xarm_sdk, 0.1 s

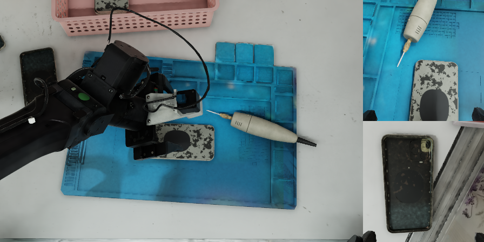R 392 -517 87, 28 -1 -96, 41 -90 13, 86. L 254 5 89, 8 -65 -75, -100 -5 -6, 86. Camera -5 -6 859, 32 0 -95, 0 -100 0
right.set_servo_cartesian([392.1, -517.3, 87.2, 172.5, -14.6, 26.3])
right.set_gripper_position(839)
left.set_servo_cartesian([254.3, 5.0, 88.5, -175.5, -41.1, -90.0])
left.set_gripper_position(840)

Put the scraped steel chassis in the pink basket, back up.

right.set_servo_cartesian([390.2, -517.2, 85.5, 172.9, -14.3, 26.0])
right.set_gripper_position(846)
left.set_servo_cartesian([252.8, -7.8, 92.3, -167.8, -43.3, -100.2])
left.set_gripper_position(847)
